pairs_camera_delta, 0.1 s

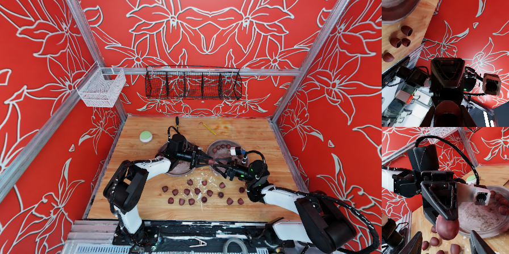R 124 174 739, -92 -30 25, 33 -27 91, 51. L 90 165 752, 98 21 -2, 19 -93 -32, 29. Camera 861, 1 -66 -75

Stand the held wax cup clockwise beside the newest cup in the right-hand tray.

R: position x=-10 y=-3 z=+6 rotation rx=-1.0 ry=-0.2 rz=-1.0 grip=+1 | L: position x=+0 y=+0 z=+0 grip=-6
